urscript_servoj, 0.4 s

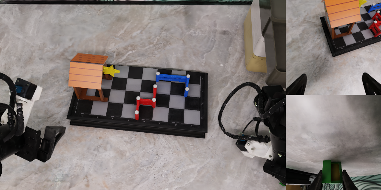R joints 5 92 43 -59 18 -45, 166 -341 29, -25 -35 -90, 81 -59 0, 31. L joints -16 46 28 -27 7 5, 244 215 137, 65 -31 -69, -40 -91 2, 92. Camera -24 -11 731, 50 1 -87, 1 -100 -1
servoj([0.0930, 1.6029, 0.7432, -1.0311, 0.3201, -0.7908]) # right
rq_move(171) # right
servoj([-0.2725, 0.8064, 0.4923, -0.4686, 0.1140, 0.0796]) # left
rq_move(2) # left

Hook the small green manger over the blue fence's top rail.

rq_move(255) # right
servoj([-0.1120, 0.6135, 0.3796, -0.4339, 0.3936, 0.3077]) # left
rq_move(0) # left
